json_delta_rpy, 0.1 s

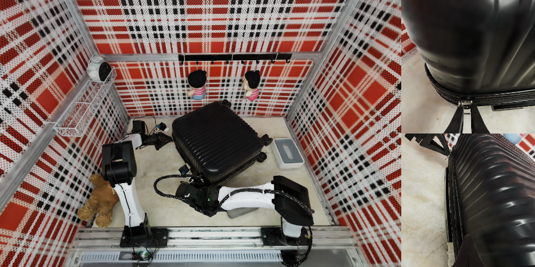R 239 78 156, 90 12 -41, 32 -82 48, 0. L 472 231 110, 38 -81 -45, -91 -42 0, 8. Camera -121 55 878, 64 0 -77, -1 -100 -1

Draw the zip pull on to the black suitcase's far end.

{"right": {"position": {"x": 3.1, "y": -4.9, "z": 3.0}, "rotation": {"roll": -0.8, "pitch": -1.0, "yaw": -1.2}}, "left": {"position": {"x": 0.5, "y": 3.9, "z": -0.1}, "rotation": {"roll": 0.5, "pitch": -0.1, "yaw": 0.6}, "grip": 0.00}}
